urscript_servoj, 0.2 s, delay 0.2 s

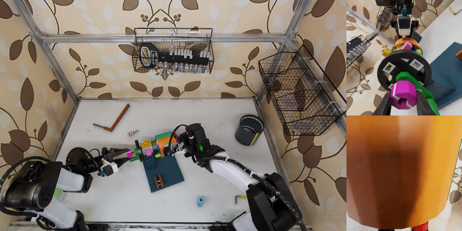R joints 30 84 49 -3 0 -83, 358 -94 151, 68 40 -61, 59 20 78, 20. L joints -1 94 15 75 68 56, 275 141 155, 36 -93 -3, -58 -20 -79, 31. Camera -112 -78 901, 63 3 -78, 2 -100 -2
servoj([0.5217, 1.4596, 0.8470, -0.0466, -0.0051, -1.4449]) # right
rq_move(200) # right
servoj([-0.0217, 1.6368, 0.2532, 1.3034, 1.1806, 0.9837]) # left
rq_move(168) # left

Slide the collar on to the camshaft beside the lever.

servoj([0.5262, 1.4573, 0.8435, -0.0389, -0.0520, -1.4478]) # right
rq_move(255) # right
servoj([-0.0715, 1.6708, 0.2711, 1.3317, 1.1340, 0.9646]) # left
rq_move(255) # left
